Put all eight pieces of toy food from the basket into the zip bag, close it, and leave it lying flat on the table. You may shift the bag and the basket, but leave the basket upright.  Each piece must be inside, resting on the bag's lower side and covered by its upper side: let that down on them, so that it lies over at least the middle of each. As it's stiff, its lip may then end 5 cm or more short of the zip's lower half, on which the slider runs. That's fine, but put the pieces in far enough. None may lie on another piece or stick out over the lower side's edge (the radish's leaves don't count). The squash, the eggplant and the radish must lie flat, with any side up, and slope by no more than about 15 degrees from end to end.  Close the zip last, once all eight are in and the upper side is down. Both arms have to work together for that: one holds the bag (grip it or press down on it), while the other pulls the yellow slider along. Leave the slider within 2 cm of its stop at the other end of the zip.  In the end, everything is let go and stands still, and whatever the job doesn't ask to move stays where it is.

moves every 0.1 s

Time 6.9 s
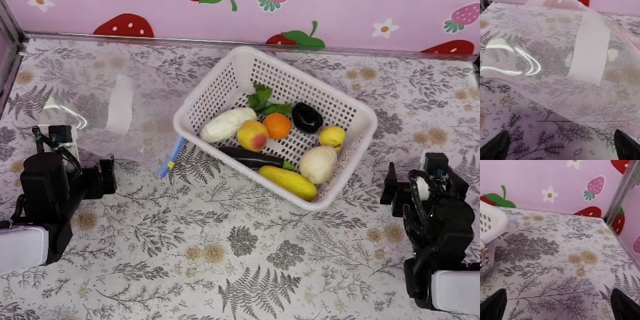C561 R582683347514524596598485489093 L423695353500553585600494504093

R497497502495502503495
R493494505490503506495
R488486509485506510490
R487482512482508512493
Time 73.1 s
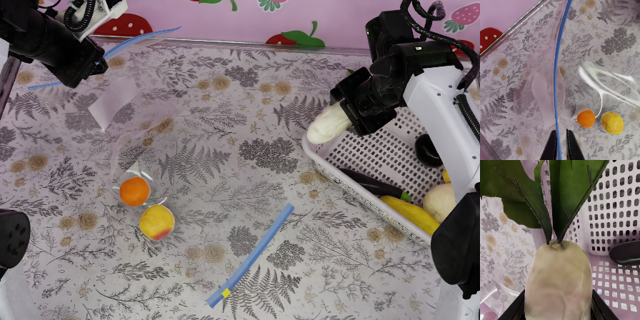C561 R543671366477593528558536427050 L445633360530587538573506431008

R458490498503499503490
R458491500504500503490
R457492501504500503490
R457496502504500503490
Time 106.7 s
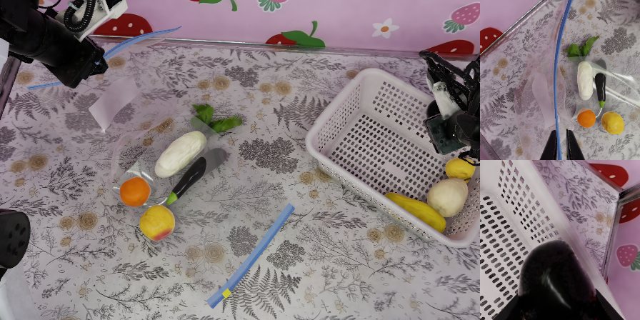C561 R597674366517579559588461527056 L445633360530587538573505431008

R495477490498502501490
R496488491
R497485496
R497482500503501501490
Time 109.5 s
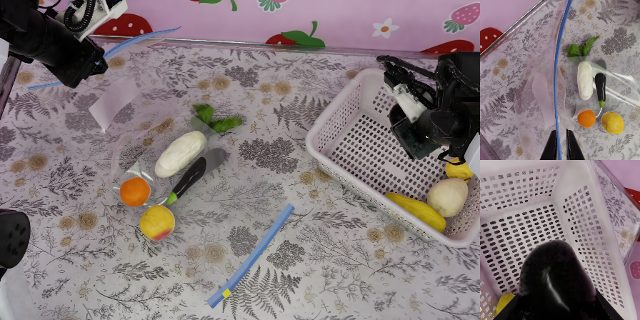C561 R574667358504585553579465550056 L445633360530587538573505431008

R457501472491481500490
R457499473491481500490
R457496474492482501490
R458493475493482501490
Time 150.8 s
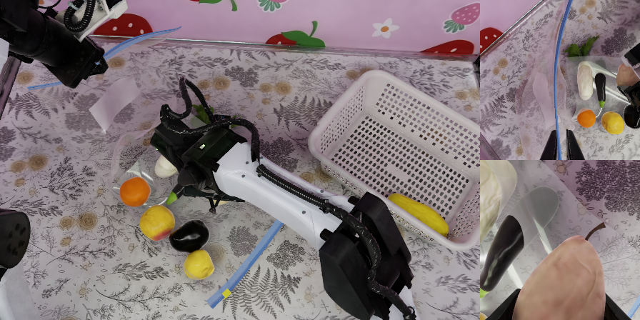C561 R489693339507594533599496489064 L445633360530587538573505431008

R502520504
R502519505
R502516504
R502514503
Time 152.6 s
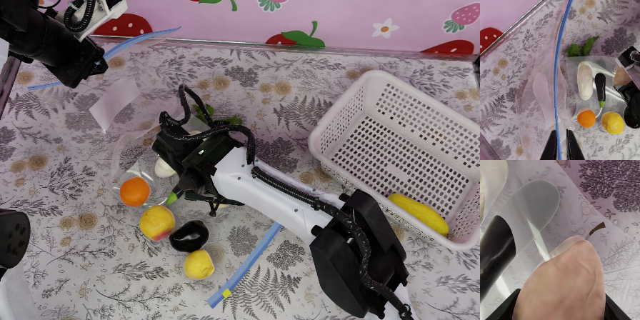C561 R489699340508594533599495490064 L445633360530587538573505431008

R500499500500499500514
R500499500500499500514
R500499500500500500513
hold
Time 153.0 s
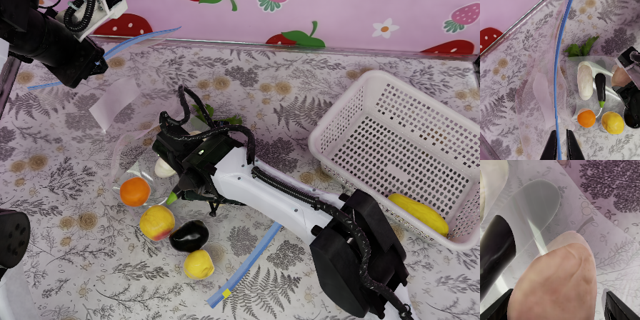C561 R489699340508594533599495490077 L445633360530587538573505431008

hold
hold
R499484495
R498468490
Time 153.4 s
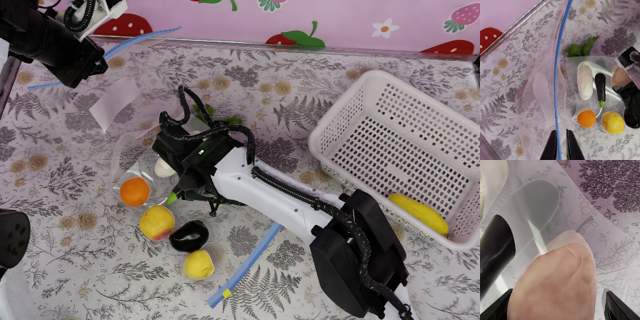C561 R489698340509594533599494490077 L445633360530587538573505431008

R507450485500497500500
R516437484500495500500
R529443483499491499500
R538453486498487498500
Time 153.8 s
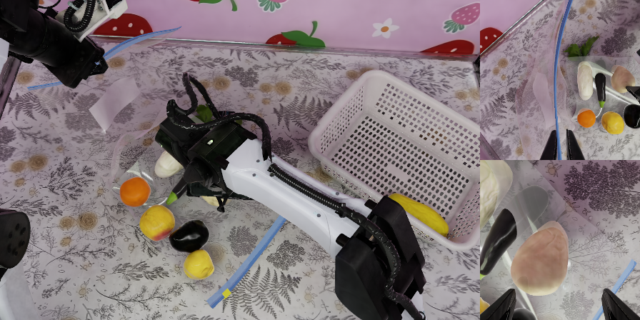C561 R494685336509594533600493495077 L445633360530587538573505431008

R544471488496485497496
R547483491495485496500
R543486492494483497495
R538484492495482499500
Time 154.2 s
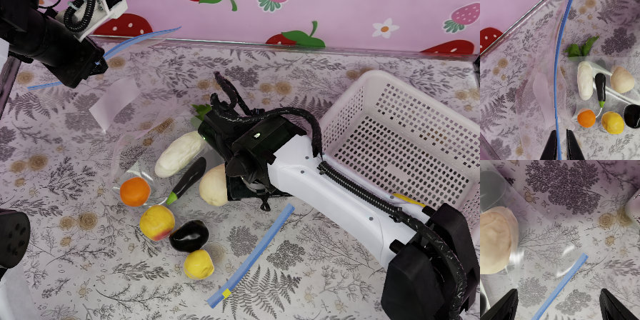C561 R511681334512595529599485507072 L445633360530587538573505431008

R534481492496481501500
R535481492496481501500
R535482492496481500500
R535483492496481500500
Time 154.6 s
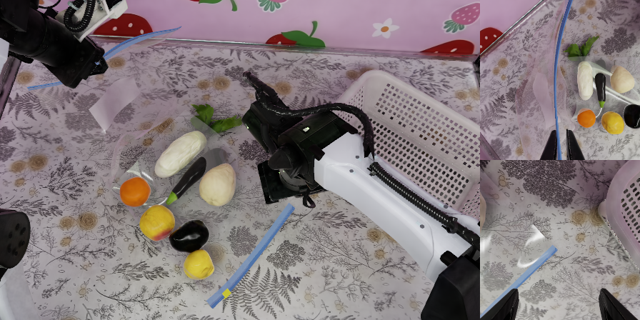C561 R525677333511596527596483521072 L445633360530587538573505431008

R536485491496481500494
R537485490495481499494
R538486490495481499495
R537486489494481499500
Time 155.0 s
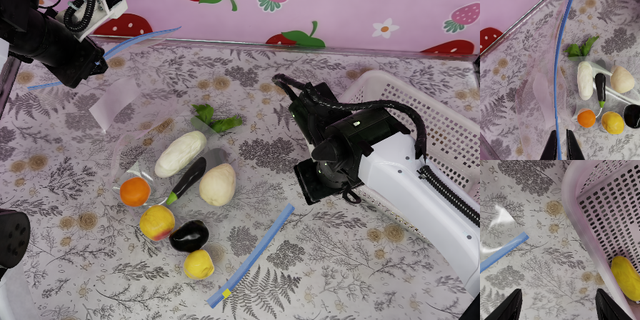C561 R539673332511596525592481535065 L445633360530587538573505431008

R538489487494480499500
R538490487494480499500
R538492486494479499500
R537493487494479499500
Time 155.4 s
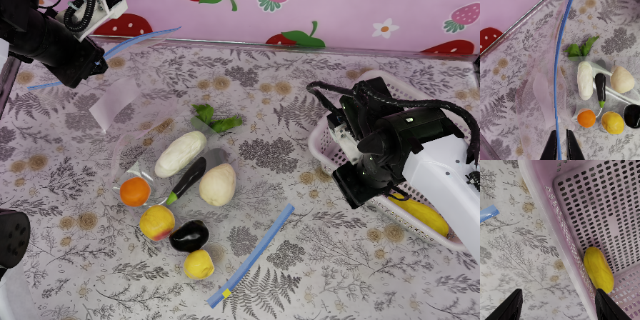C561 R554671330511597522585479548065 L445633360530587538573505431008

R536496487494479500500
R536498488494479500500
R536500488494479500495
R535501489494479501495
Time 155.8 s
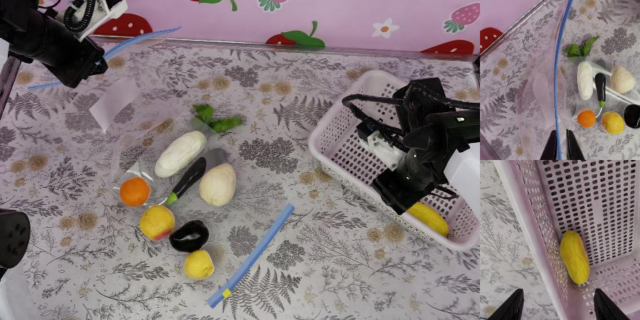C561 R569671328512598518577479561062 L445633360530587538573505431008

R533501489494479501500
R529501489495480502500
R518500490496482502500
R513500491497484503500
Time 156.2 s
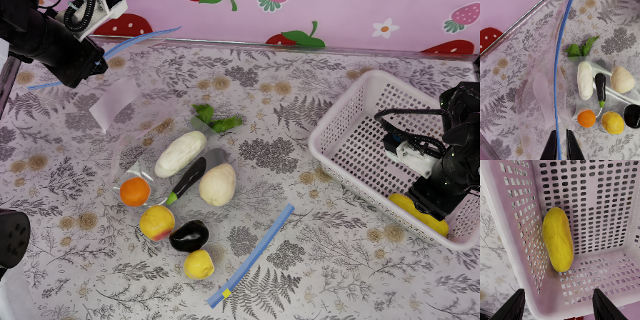C561 R581672327512598514568481571060 L445633360530587538573505431008

R509499493498486503500
R508500493498488504500
R506500493498490504500
R502500494499491504500
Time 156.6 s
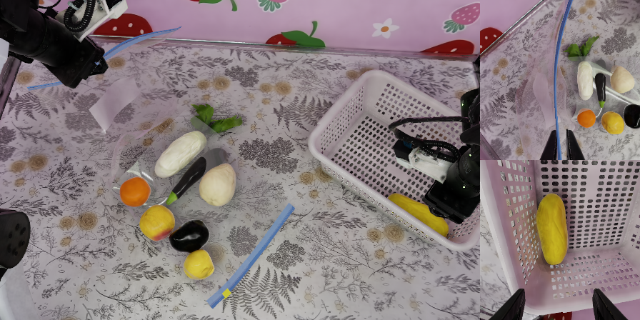C561 R587672325512598513561482577060 L445633360530587538573505431008

R501500495499492504500
R497500495499494504500
R497499496500495504500
R498500496499495504500
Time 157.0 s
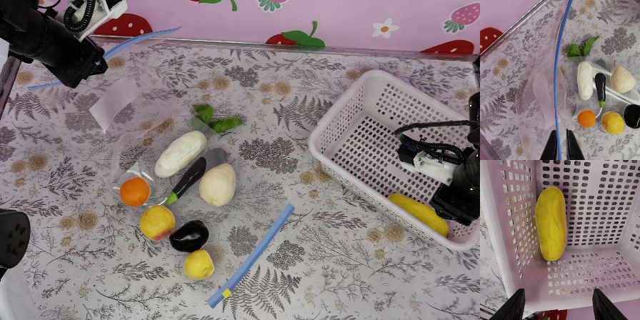C561 R589673325512599512558483580060 L445633360530587538573505431008

R500500496499495504500
R499500496499496504500
R495500497500496505500
R493500498500497505500
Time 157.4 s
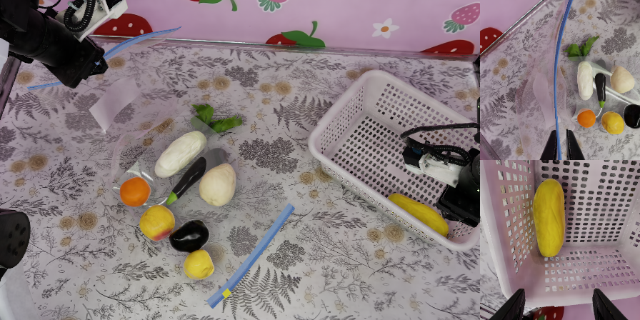C561 R591673324512599512556483581060 L445633360530587538573505431008

R492500498500497505500
R492500498500498505500
R492500498500498505500
R493500498500499504500
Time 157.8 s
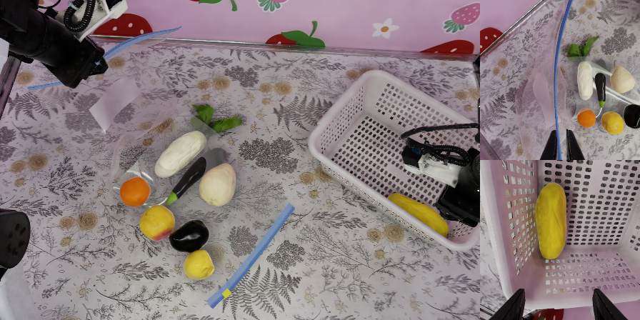C561 R590673325510599513555484582060 L445633360530587538573505431008

R495500498
R497500498
R498499498
R499498499
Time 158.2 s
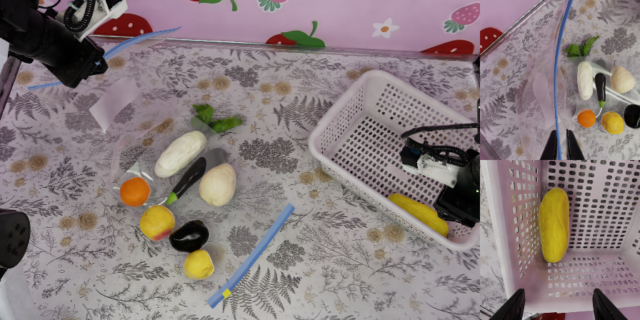C561 R589673324507599513555485582060 L445633360530587538573505431008

R500498499
hold
hold
hold
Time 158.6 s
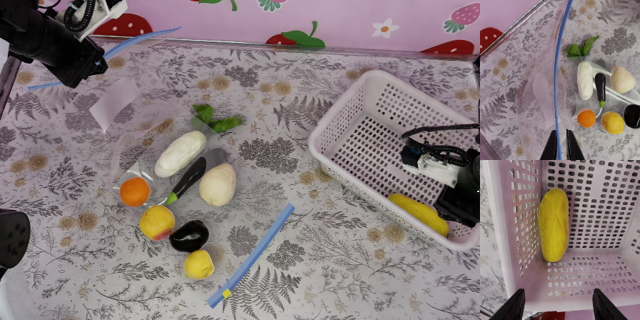C561 R589673324507599513555485582060 L445633360530587538573505431008

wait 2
R497510504495501503500
R494520509490501506500
R490532515484502509500
R488538521482503512500
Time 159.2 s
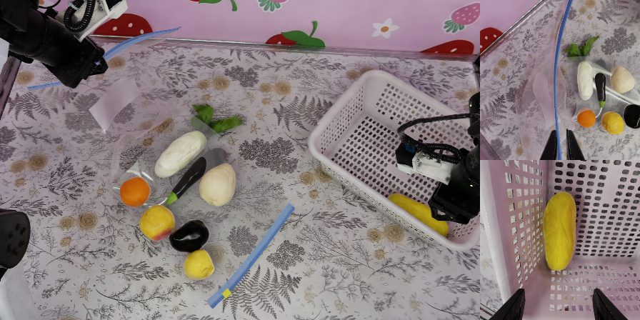C561 R588679327502600502555497583060 L445633360530587538573505431008

R487540517482504512500
R487537511484504512500
R489527505488503510500
R491522501490503508500
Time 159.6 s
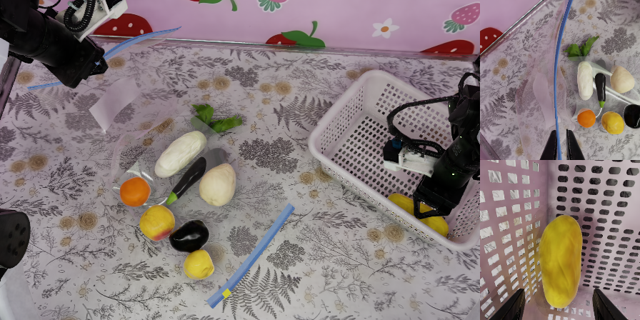C561 R585691330492599488556515581060 L445633360530587538573505431008

R494519499492502507500
R496519498493502506500
R497519498493502505500
R497517498494502504500
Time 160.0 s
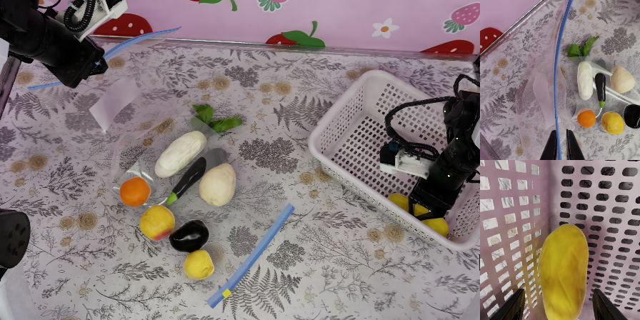C561 R584695330488598483556521580060 L445633360530587538573505431008

R497515499495501504500
R498514499495501503500
R498515498495501503500
R498516497495501503500
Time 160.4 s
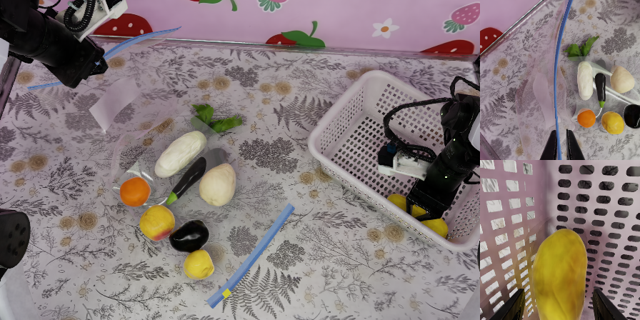C561 R584698330486597481556523579060 L445633360530587538573505431008

R497516497495501503500
R498514497496501503500
R498512496496501503500
R498510495496501503500
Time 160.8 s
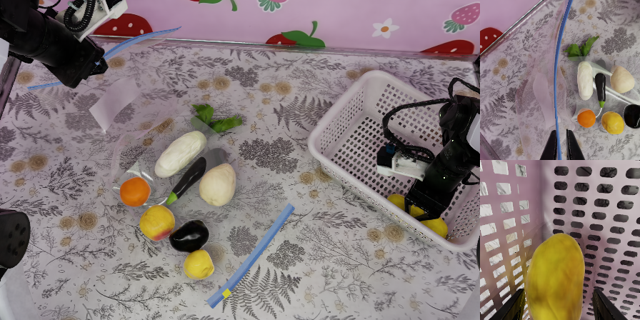C561 R584699331486597481556524579060 L445633360530587538573505431008

R498510495496501503500
R498509495496500502500
R498509495496500502500
R498508495496500502500
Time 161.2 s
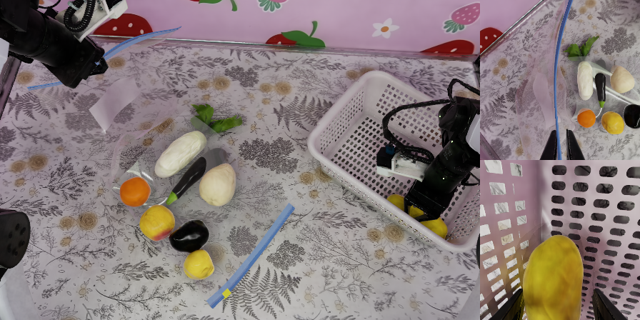C561 R584701330485597480557525579060 L445633360530587538573505431008

R498505496497500502500
R499502497
R499500497
R499500497
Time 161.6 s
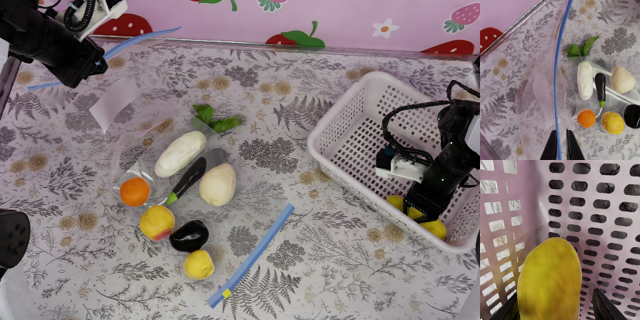C561 R583702330483596479556527578060 L445633360530587538573505431008

R499500498
hold
hold
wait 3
R500499499499500500460
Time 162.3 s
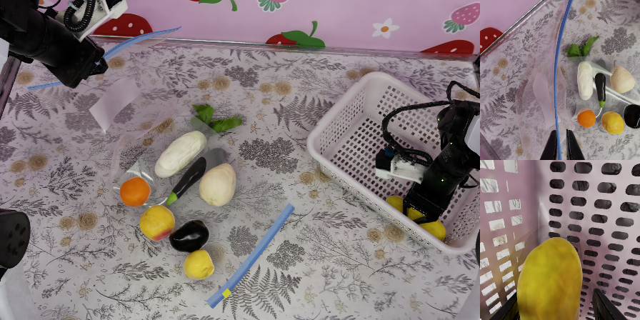C561 R583702329483596478556528578053 L445633360530587538573505431008

R500499499499500500460
R501500502501500499460
R501499503501500499460
R501499503501500499460
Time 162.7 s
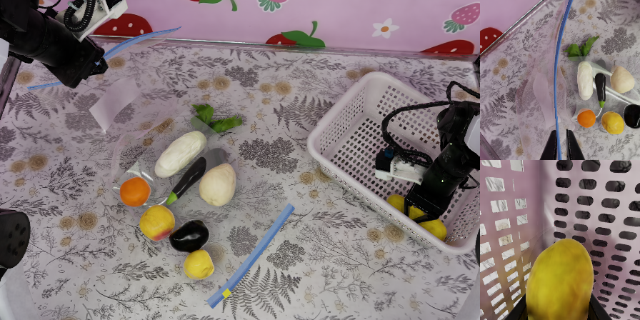C561 R583702329483596477556529578043 L445633360530587538573505431008

R501499503501500499460
R502490503
R503481504
R505461509507500495490
R507446513512500491490
R502432517518500487490
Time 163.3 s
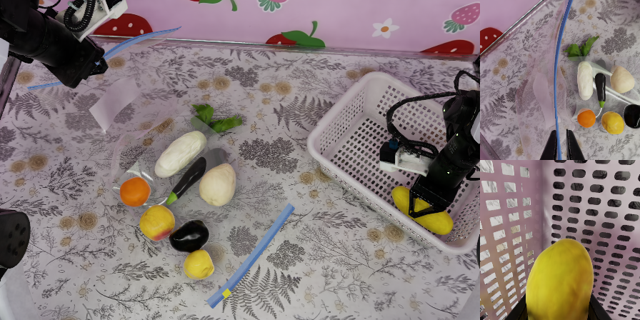C561 R584694332486597481557523579043 L445633360530587538573505431008

R497421521523501485490
R493431519521501486490
R494446514517502488490
R500469508510504491490
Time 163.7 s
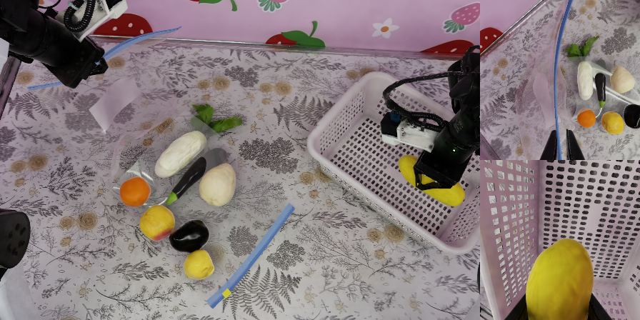C561 R581675337498600499556502583043 L445633360530587538573505431008

R503483505506504494490
R504487504506504496490
R503487505506503497490
R503487506506503497490
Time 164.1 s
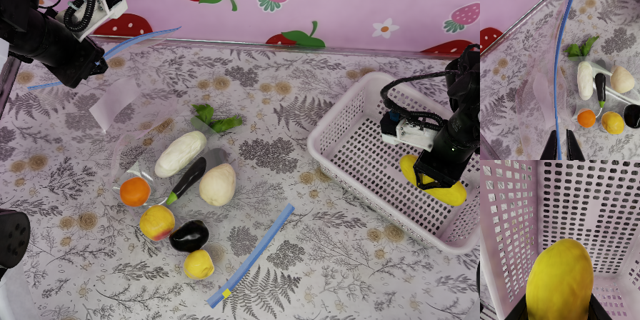C561 R582675337500600498557501582043 L445633360530587538573505431008

R502487506506502498490
R501488506506502498490
R501490505505501499490
R500494504504500499490
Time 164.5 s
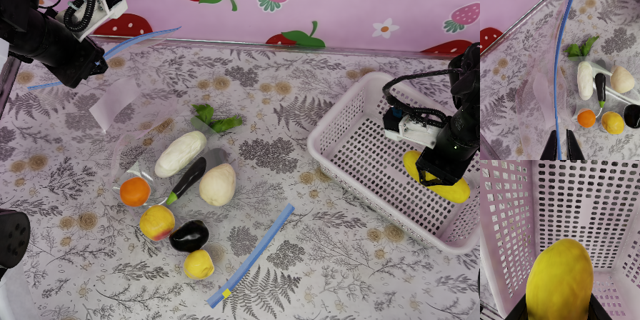C561 R582672337502600502559497581043 L445633360530587538573505431008

R500498504
R500501503
R500502502
R500502501
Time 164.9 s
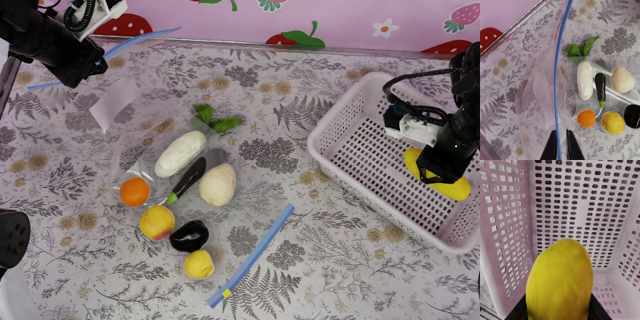C561 R582671338503600504559495581043 L445633360530587538573505431008

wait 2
R500502499
R500502498
R500502498
R500502498
R500502498
R490501497499506502490
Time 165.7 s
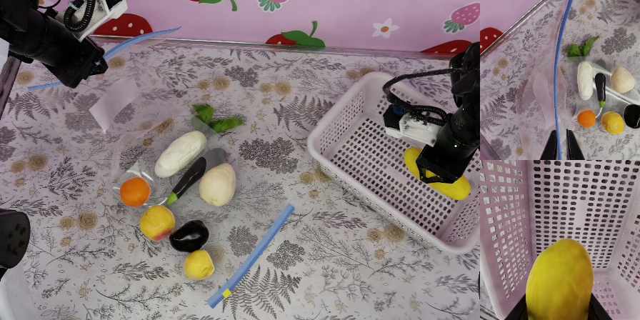C561 R582671338503600504559495581043 L445633360530587538573505431008

R481499496500511503490
R469497494500519505490
R461495493501524506490
R457494493501529508490
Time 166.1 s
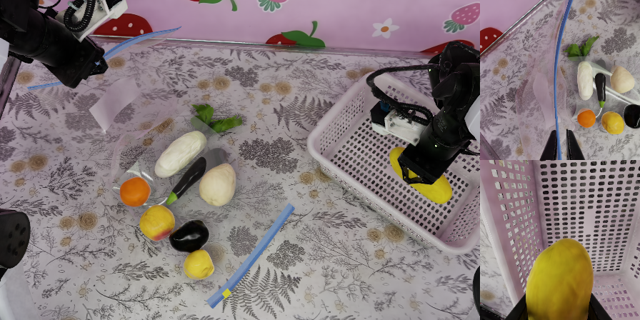C561 R575671338502600504567496574043 L445633360530587538573505431008

R456495492501531509490
R456495493500533509490
R456496493500533509490
R455495494501534509490
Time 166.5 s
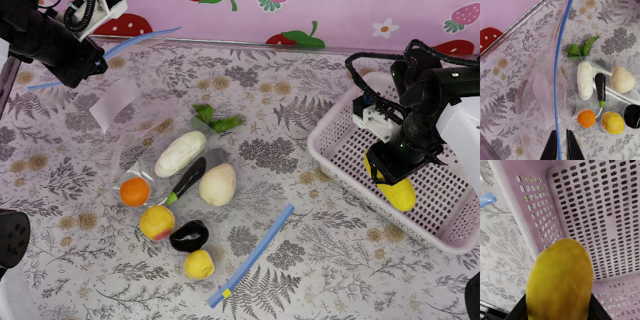C561 R560670335497600506586500551043 L445633360530587538573505431008

R456495494501534509490
R456494495501534510490
R456494496501534510490
R456495497501534510490
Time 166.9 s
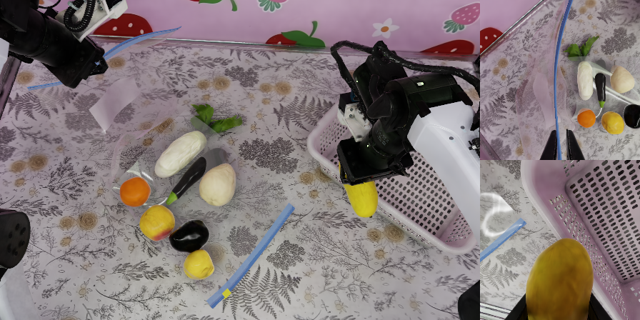C561 R546668333493599508597505525043 L445633360530587538573505431008

R456494497501534510490
R456496497501534510490
R457497498501534510490
R458502499501534510490
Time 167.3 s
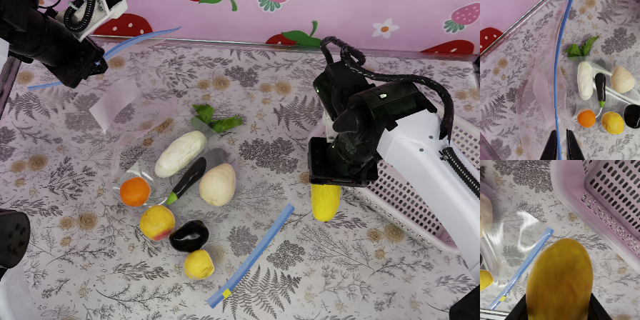C561 R533668331490599511599511497043 L445633360530587538573505431008

R459507499500534510490
R461513500500534511490
R461517502500534511490
R461520504499534511490
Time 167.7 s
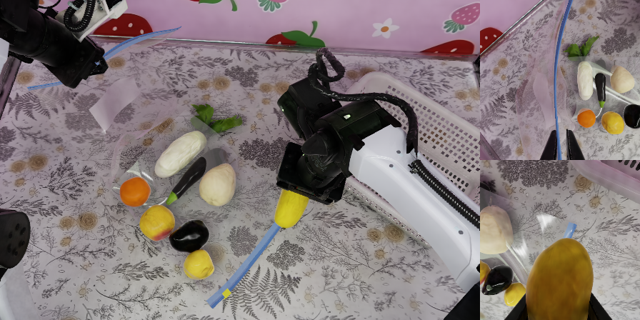C561 R521672328486598513593517468043 L445633360530587538573505431008

R459520505500533512490
R460526507500531511490
R462535507499529510490
R468542511499523508490
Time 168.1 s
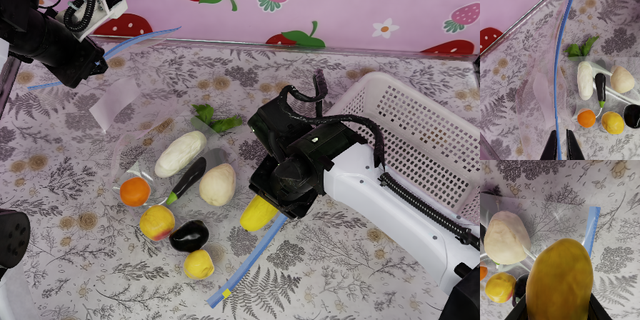C561 R511680326482597516580524445043 L445633360530587538573505431008

R474543513500519507490
R481532515501513505490
R485527515502509504490
R487524514503506503490
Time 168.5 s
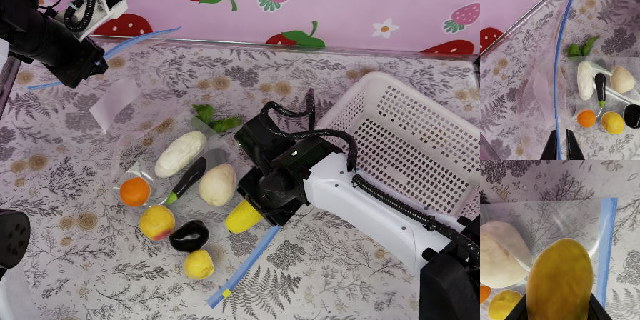C561 R506689328480597517572526436043 L445633360530587538573505431008

R489526511502504502490
R491526509502503501490
R492521509
R493518509
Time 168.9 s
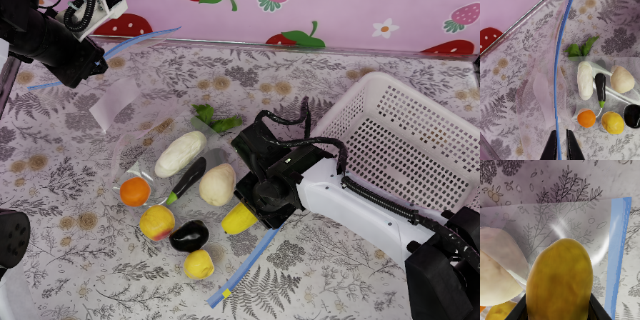C561 R505694329479596518570527434043 L445633360530587538573505431008

R494516509
R495517508
R496518507
R496518507
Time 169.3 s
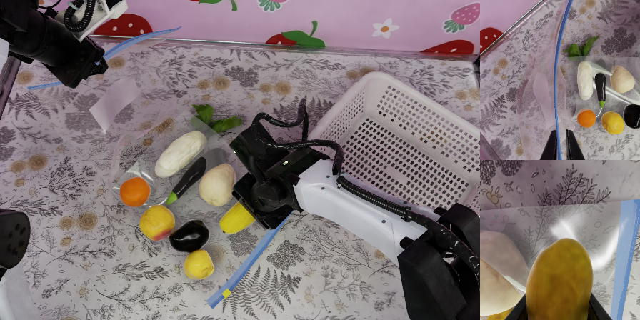C561 R504697330479596519570528435043 L445633360530587538573505431008

R496517506
R497514505
R497512505
R498510505
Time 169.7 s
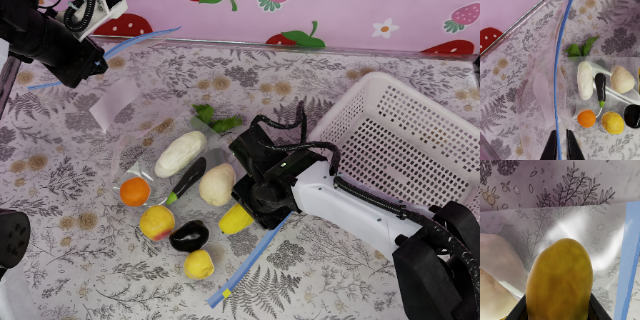C561 R504698330478596519570529435043 L445633360530587538573505431008

R498510505
R498510504
R499510504
R499508503
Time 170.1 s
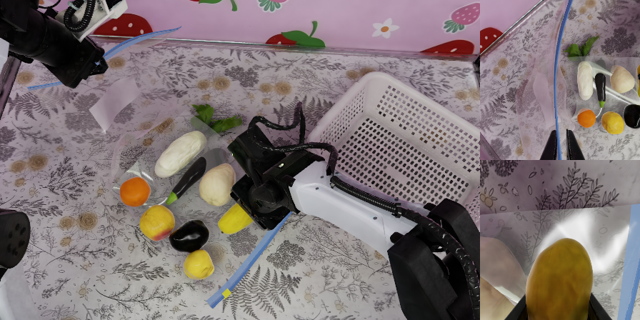C561 R503700331479596519570528434043 L445633360530587538573505431008

R499504503
R499501502
hold
hold
